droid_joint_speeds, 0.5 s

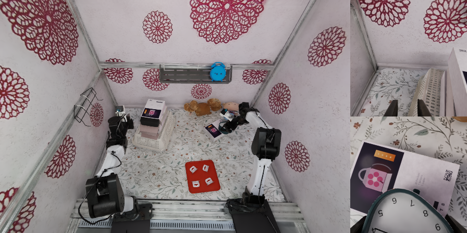R joints -10 126 104 -54 -29 -50, 484 -306 93, 29 42 -86, 72 -69 -10, 83. L joints 8 82 56 12 6 1, 460 348 279, 97 1 -24, 1 -100 0, 23. Camera -119 87 937, 65 -3 -76, -5 -100 0

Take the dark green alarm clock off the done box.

[-0.11, -0.18, -0.31, 0.44, 0.28, 0.58, 0.15, 0.13, 0.43, 0.54, -0.22, 0.80, 0.26, 0.96]
